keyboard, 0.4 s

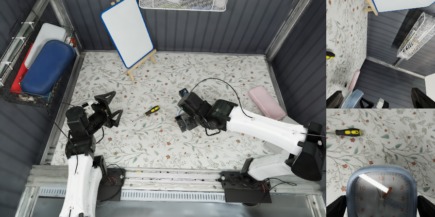R 117 719 389, -16 83 53, 87 -14 47, 91. L -183 680 422, 53 20 83, -14 -94 31, 93. Camera 885, 1 86 51, 100 -1 0

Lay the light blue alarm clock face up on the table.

R> d4 f5 s15 k10 e10 j1 x11
